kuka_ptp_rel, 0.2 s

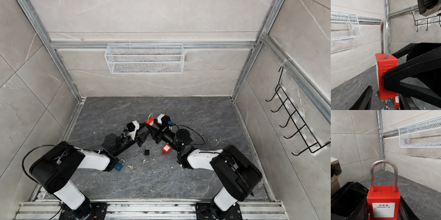R joints 39 92 35 64 -12 7, 330 4 251, 62 77 12, 78 -61 -9, 38. L joints -33 96 29 76 19 3, 329 23 220, 61 -78 12, -78 -62 -10, 40. Camera -120 -65 880, 65 0 -76, 0 -100 0

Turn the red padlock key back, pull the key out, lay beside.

R: GRIP(0.0)
L: PTP_REL {A1 -0.15, A2 -0.09, A3 0.03, A4 -0.17, A5 -0.22, A6 0.22}
L: GRIP(40.5)
